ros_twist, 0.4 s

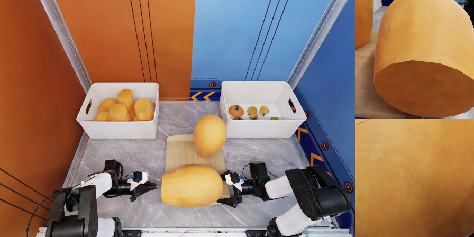R 182 -112 43, 1 97 -26, 100 -2 -3, 93. L 178 162 86, 11 -96 -26, -99 -11 -3, 8. Camera -129 57 873, 65 1 -76, 0 -100 -1

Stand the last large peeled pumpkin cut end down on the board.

right_twist: {linear: {x: -0.009, y: 0.035, z: 0.009}, angular: {x: 0.03, y: 0.00, z: 0.11}}
right_gripper: {position: 0.093}
left_twist: {linear: {x: -0.013, y: -0.041, z: -0.003}, angular: {x: -0.04, y: 0.02, z: 0.03}}
left_gripper: {position: 0.008}
